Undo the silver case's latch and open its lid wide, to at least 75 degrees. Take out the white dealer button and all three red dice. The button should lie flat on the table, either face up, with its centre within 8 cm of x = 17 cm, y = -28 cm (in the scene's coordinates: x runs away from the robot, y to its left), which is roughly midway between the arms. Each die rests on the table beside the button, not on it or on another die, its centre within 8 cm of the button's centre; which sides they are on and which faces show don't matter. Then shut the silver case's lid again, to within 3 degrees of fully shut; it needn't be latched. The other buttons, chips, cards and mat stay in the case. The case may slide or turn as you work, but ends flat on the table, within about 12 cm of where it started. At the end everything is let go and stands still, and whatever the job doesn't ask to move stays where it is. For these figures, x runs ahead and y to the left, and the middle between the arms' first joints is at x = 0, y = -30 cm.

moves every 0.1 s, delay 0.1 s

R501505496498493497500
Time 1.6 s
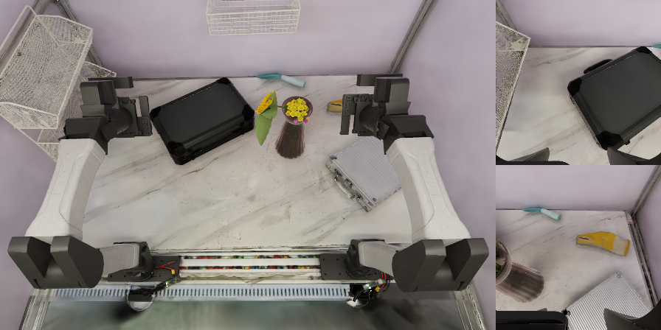C561 R573665370502567574600499498074 L418667373498567574600501502074

R503510492496486494500
R503514488494479492500
R504519484492476491500
R503523480491474490500
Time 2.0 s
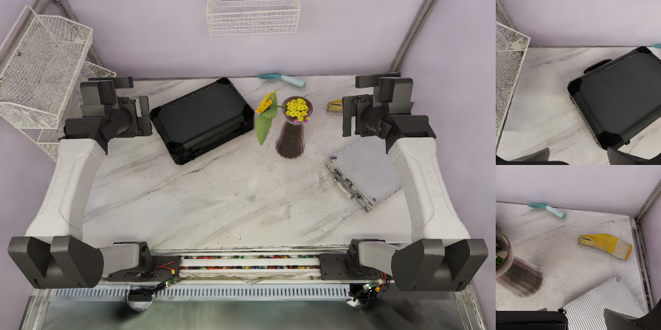C561 R574665370497567574599494509074 L418667373498567574600501502074

R501527477489472490500
R501529476488472489500
R501529476488472489500
R501530476488472490500
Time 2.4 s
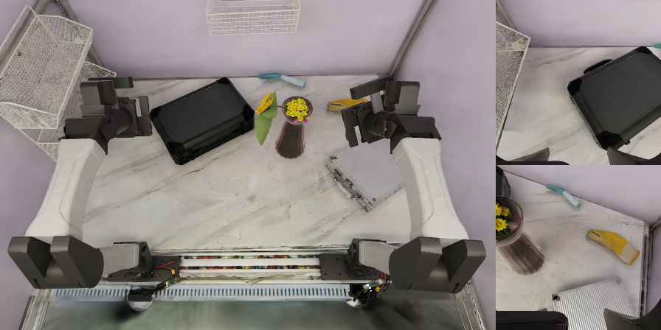C561 R576668367487572568593485533074 L418667373498567574600501502074

R502531476487472490500
R502532476487472490500
R502533477486472490500
R501533478486472490500
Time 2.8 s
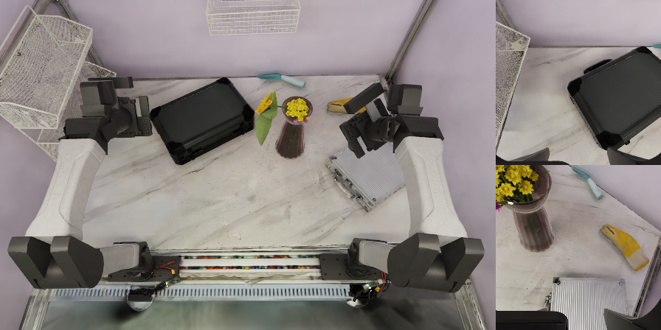C561 R577672363480578560580478556074 L418667373498567574600501502074

R501532478486472491500
R501530479487472491500
R502529479487472491500
R502528480488473491500
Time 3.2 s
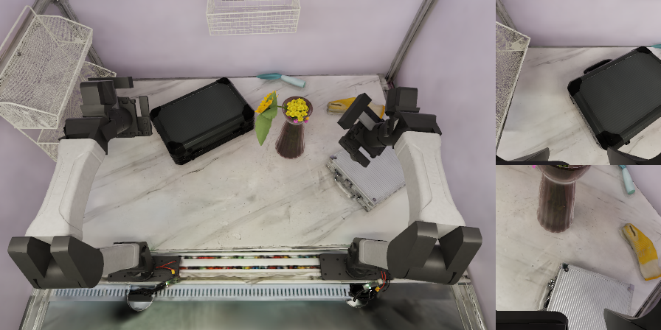C561 R577677360475584548564477573074 L418667373498567574600501502074

R502528480488473491500
R502528481488473491500
R502529481487473490500
R502529482487473490500
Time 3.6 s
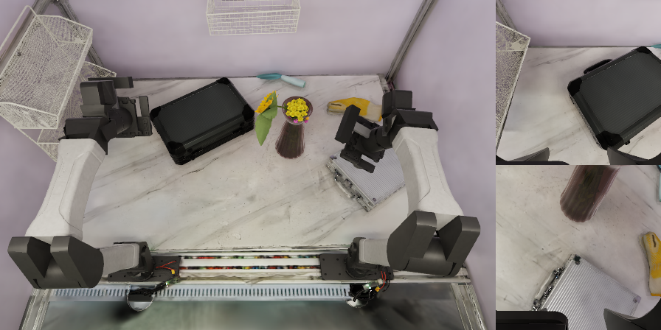C561 R578683358473590535538477589074 L418667373498567574600501502074

R503529483487473489500
R502528483487473489500
R501528484487473489500
R502527485487473489500
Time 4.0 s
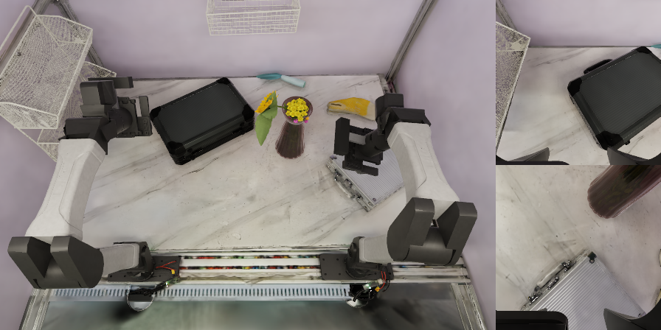C561 R578688356475594521513481597074 L418667373498567574600501502074

R502526485488473488500
R502521486490480491500
R503520486490481492500
R503519488490483492500
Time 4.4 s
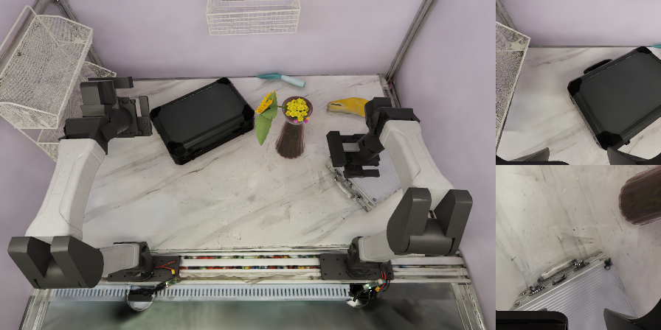C561 R578692355480597511492487599074 L418667373498567574600501502074

R502520488490483492500
R501520487489482493500
R502520487489483493500
R503520487489482492500
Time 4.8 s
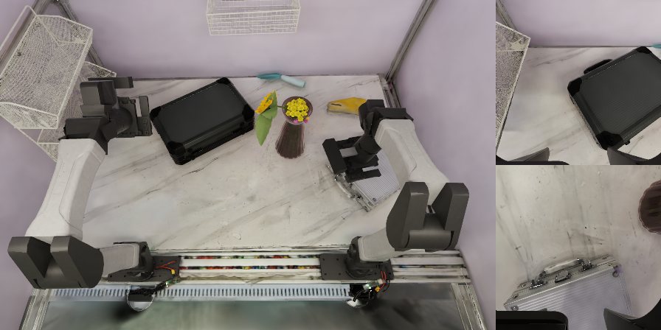C561 R578695355485599504474492596074 L418667373498567574600501502074

R502517487491486494500
R502514487492490496500
R502511488493495497500
R501510489494496498500
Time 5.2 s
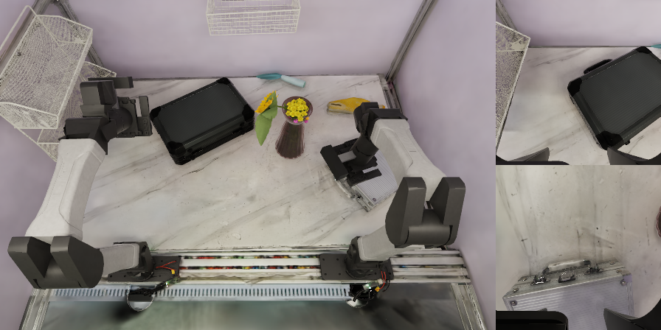C561 R578698354489599499464497593074 L418667373498567574600501502074

R500510489493497498500
R500510489493498499500
R500509490494498499500
R500506493496499500500
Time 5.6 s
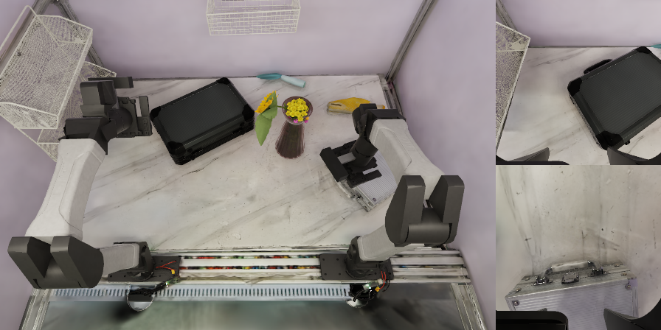C561 R578699353491599496461500592074 L418667373498567574600501502074

R500502496
hold
hold
hold
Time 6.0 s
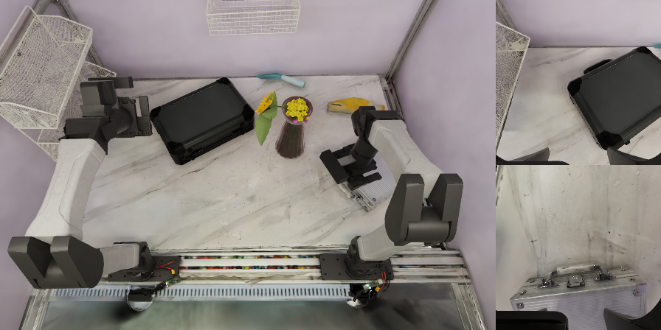C561 R578700351491599493461503592074 L418667373498567574600501502074

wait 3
R492501497501499500495
R484503492501499500495
R482508490502497500490
R486509491503497500490
R494508497505498501490
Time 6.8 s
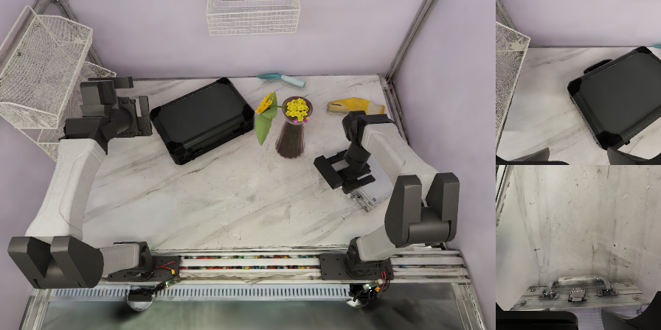C561 R573703348492599490455506589059 L418667373498567574600501502074

R497508503505498501490
R499507506506499501490
R499506507505499501490
R500504507505499501492
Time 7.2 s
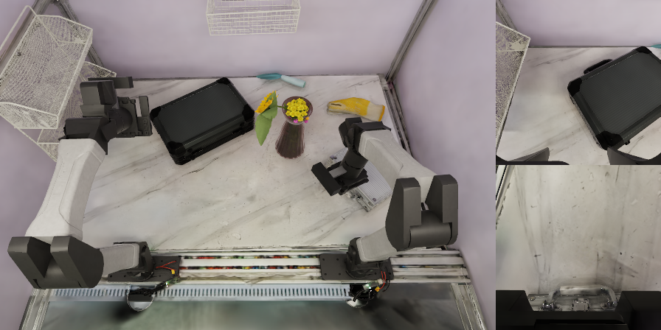C561 R573707346492599490454505589040 L418667373498567574600501502074

R501502507504499501490
R502501506504500501500
R503500503502500500496
R502500502502500500490
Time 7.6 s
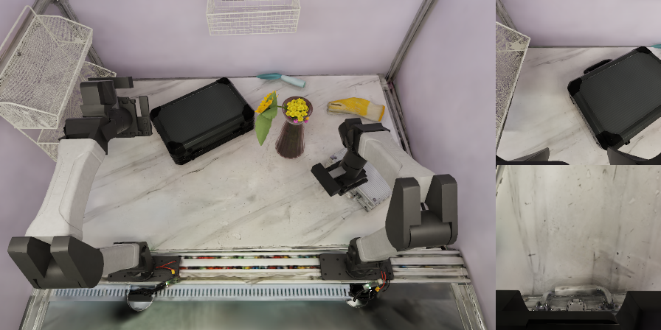C561 R572708348492599492452503588033 L418667373498567574600501502074

R502499503
R502499503502501500490
R502499502502501500490
R502500502502501500491
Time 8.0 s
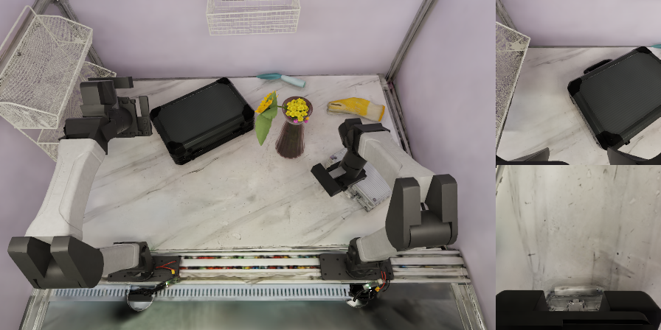C561 R572708348492599492452503588017 L418667373498567574600501502074

R502500502502501500492
R501499502501501500495
R501499502501501500492
R501499502501501500495
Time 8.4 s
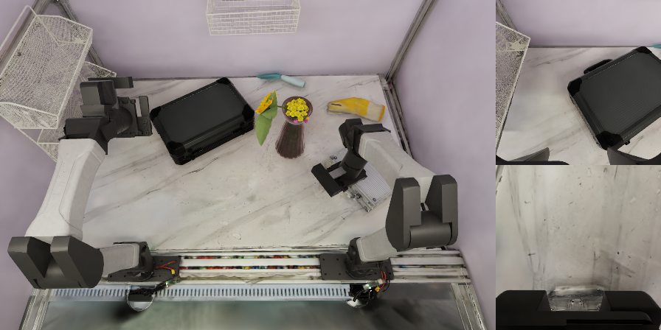C561 R573708348492599493452502588016 L418667373498567574600501502074

R500499502501501500495
R501501502501501500495
R502503502502501500505
R503504502502501499500
R503505502503500497500
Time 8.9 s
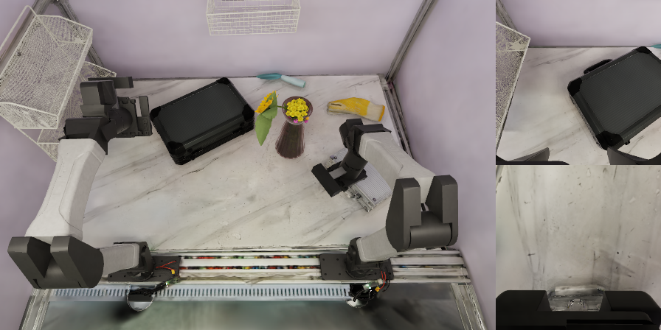C561 R573708348491599494452501588016 L418667373498567574600501502074

R504505502504499493500
R504504502506498490500
R505504502508499485500
R505504502509500482500
